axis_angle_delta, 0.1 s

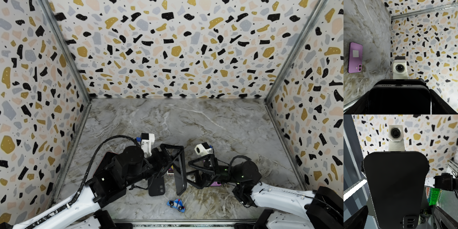R 137 -2 283, -2 97 23, -3 23 -97, 92. L 186 39 298, 52 -81 -26, 2 -29 96, 74. Camera -138 62 889, 65 -1 -76, 0 -100 1

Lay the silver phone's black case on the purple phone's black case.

right position: 0.0 0.4 0.6; rotation: 0.45 -0.89 0.09 0.9; gripper: 9.2
left position: 0.0 0.0 0.0; gripper: 5.5
